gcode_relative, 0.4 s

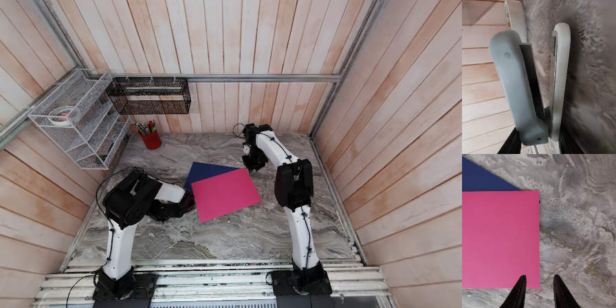R 435 -175 87, -1 0 -100, 31 -95 0, 31. L 272 315 27, 17 92 -36, -7 -36 -93, 38. Camera -51 -59 800, 64 -1 -77, -2 -100 0

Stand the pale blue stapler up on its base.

T1 G91 G1 X0.0 Y0.0 Z0.0 A0.0 B0.0 C0.0 S29.7
T2 G91 G1 X0.8 Y0.8 Z0.7 A0.1 B-0.2 C-0.3 S52.9
